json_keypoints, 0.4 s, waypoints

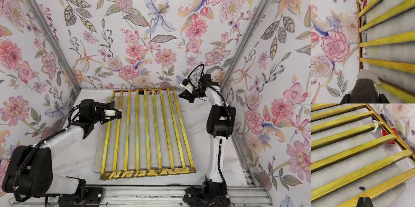R 546 -215 151, 30 79 -53, 93 -36 0, 0. L 414 206 188, 84 -35 -42, -45 -2 -89, 33. Camera -126 -41 842, 66 -1 -75, 0 -100 1
{"right": {"points": [509.3, -310.1, 214.1, 536.2, -211.4, 150.5, 554.9, -218.5, 150.5]}, "left": {"points": [313.4, 248.1, 238.1, 401.9, 205.1, 164.5, 425.8, 206.1, 211.9]}}

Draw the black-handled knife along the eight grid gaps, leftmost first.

{"right": {"points": [515.0, -311.2, 199.9, 541.8, -214.2, 133.7, 560.4, -221.6, 133.4]}, "left": {"points": [313.3, 247.8, 240.1, 411.6, 206.5, 184.3, 420.0, 206.8, 202.4]}}
